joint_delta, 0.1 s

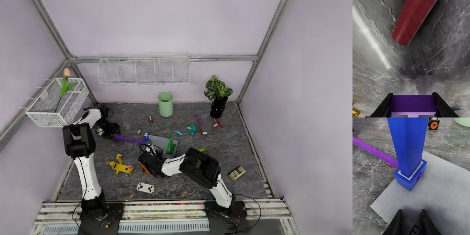R joints 63 120 63 13 33 29, 303 90 25, 77 28 -57, 34 -94 -1, 29. L joints 8 130 105 -71 14 -68, 415 324 30, -8 -27 -96, 97 -23 -2, 50. Camera -117 -55 878, 63 -1 -77, -2 -100 0

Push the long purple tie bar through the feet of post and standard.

R499505494485493497499 L446459440545509445489
